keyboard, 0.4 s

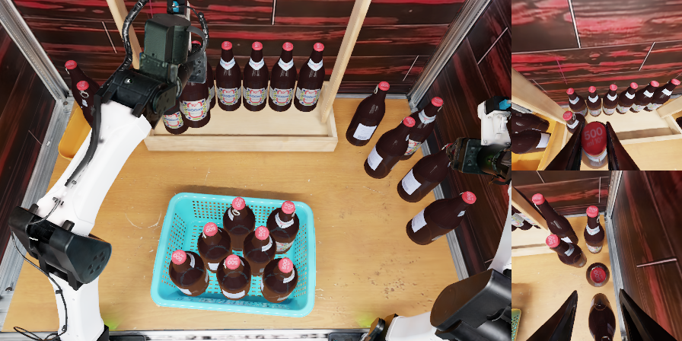R 470 602 384, 5 77 64, 100 0 -7, 57. L -126 500 556, 4 43 90, 100 3 -6, 29. Camera 867, 3 88 48, 100 -3 0

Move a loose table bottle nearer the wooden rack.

R> x1 L> f13 w4 k2 e1 j2 x29
